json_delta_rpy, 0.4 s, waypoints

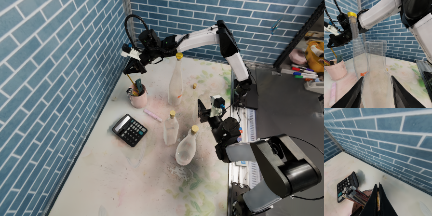R 615 -135 211, 73 54 -41, 55 -83 -11, 5. L 217 -75 185, 49 -87 5, -87 -49 -1, 55. Camera 307 383 795, 13 -52 -85, -97 -24 0

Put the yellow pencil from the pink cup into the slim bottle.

{"right": {"position": {"x": 8.5, "y": 4.7, "z": 49.5}, "rotation": {"roll": -0.9, "pitch": 3.4, "yaw": 0.6}, "grip": 0.00}, "left": {"position": {"x": -0.8, "y": 2.9, "z": -29.6}, "rotation": {"roll": 5.1, "pitch": 3.0, "yaw": 0.6}, "grip": 0.15}}
